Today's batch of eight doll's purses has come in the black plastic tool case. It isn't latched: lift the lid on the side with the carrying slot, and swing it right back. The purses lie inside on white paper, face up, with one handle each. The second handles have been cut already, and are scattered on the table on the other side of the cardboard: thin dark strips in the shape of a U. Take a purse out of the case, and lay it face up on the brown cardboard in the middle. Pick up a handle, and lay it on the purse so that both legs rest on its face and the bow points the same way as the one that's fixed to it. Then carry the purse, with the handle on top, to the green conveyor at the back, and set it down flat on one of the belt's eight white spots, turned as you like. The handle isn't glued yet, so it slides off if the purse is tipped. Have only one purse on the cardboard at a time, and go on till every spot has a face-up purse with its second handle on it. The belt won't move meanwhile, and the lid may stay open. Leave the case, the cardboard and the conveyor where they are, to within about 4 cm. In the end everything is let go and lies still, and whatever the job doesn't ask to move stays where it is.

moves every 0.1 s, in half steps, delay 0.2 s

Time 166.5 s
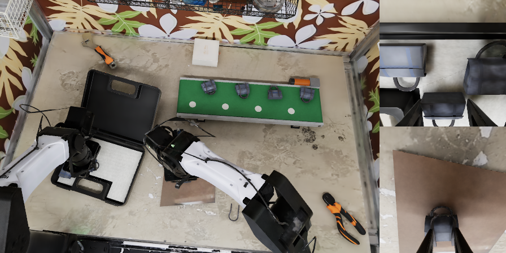C569 R501718295501600499599499511026 L428721304490599500529503596054

R499496502
hold
hold
hold
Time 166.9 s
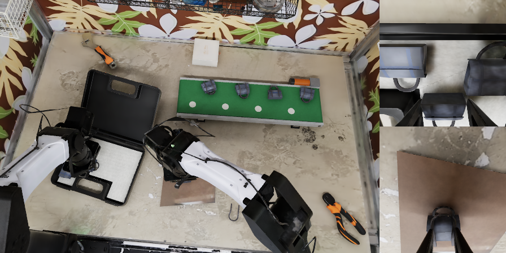C569 R501718295500600499599500511026 L428721304490599500529503596054

R500496502500500500514
hold
R500498500500500500537 L500500500500498500493
R504500499500500498527 L500500500500498500493
R503500497504500499514 L500500500500498500486
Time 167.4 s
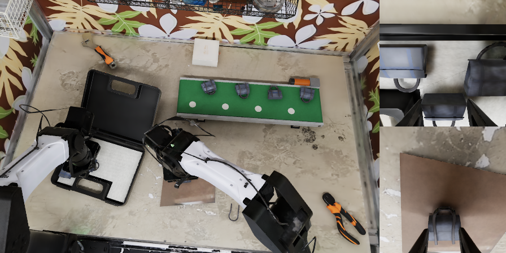C569 R500717296500600500599500511045 L428721304490599500529503596053

R503500497508500500500 L500498500500500500487
R503500495516500500500 L502498500500500500491
R505496497525500502500 L502498500500500500493
R500486502536500506500 L502482500500500500493
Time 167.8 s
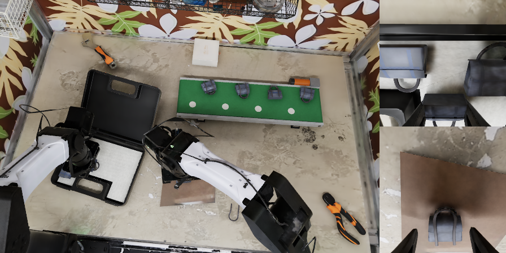C569 R500718295500600500599500512065 L428721304490599500529503596045

R497478511542502511500 L500470500
R492478518538504511500 L500468500
R491484523531506509500 L501460506
R494490524525508508500 L502460508
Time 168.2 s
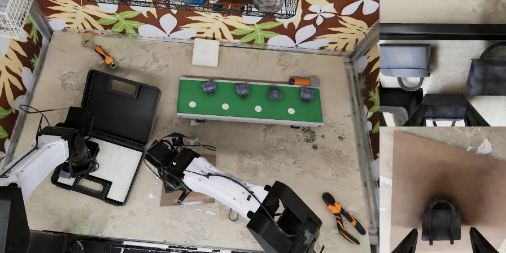C569 R502720291500599511599498515065 L428721303489599499529504596045

R498494517520506507500 L502460508
R499492513518506506500 L501462506
R497488513516506506500 L501464506
R495488514516506506500 L503466505
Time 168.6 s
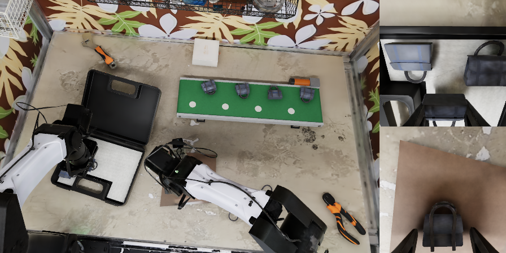C569 R501721292499598519599498514065 L428717303489599499529504596045

R498490511516504506500 L504466507
R500488510514504505500 L504470507
R500486510512504505500 L504476507
R500486510509504504500 L504480507
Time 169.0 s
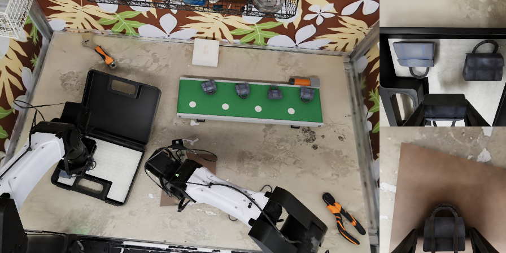C569 R501722293498597523599499514065 L428714303489599498529505596045

R502486508509504504500 L504482507
R504486507509504504500 L504482509
R501486506507504502500 L504482509
R499490506505504503500 L504484509
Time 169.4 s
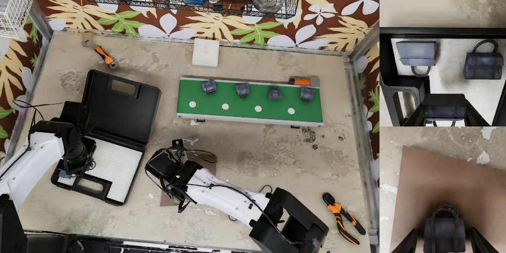C569 R501722293497597526599499514065 L428713303489599498529505596045

R497494505 L501490506
R499498502
hold
hold
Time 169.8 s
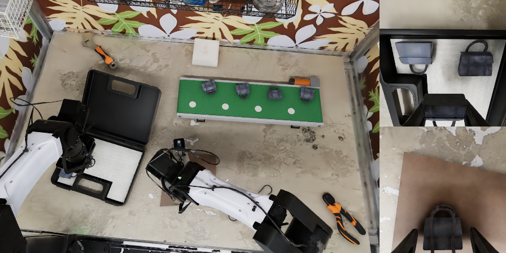C569 R501720294497596528599500512065 L428711304489599500529503596045

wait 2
R500498500500500500493
R500498498500500500493
R500498498500500500486
R500500500500500500487
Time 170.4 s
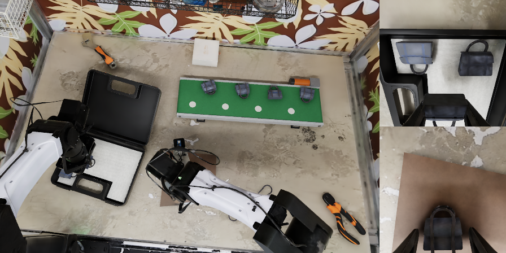C569 R501720294497596528599500512061 L428711304489599500529503596045

R500500500500500500492
hold
hold
hold
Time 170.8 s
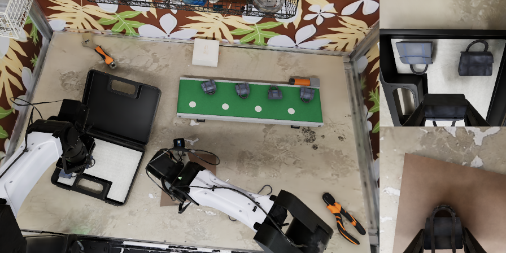C569 R501720294496596528599500512047 L428711304489599500529503596045

hold
R500500500500500500493
R500500500500500500493
R500500500500500500490
R500500500500500500493
R502486500500500500493
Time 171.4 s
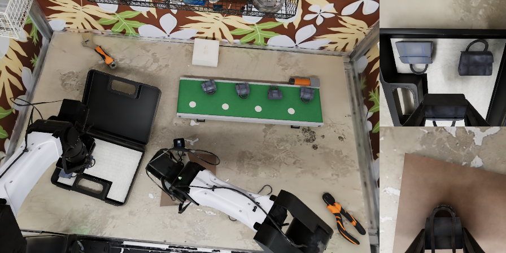C569 R501720294496596528599500512044 L428711304490599500529503596045

R502472501
R524464513
R542460527500502500490
R561466539500504500490
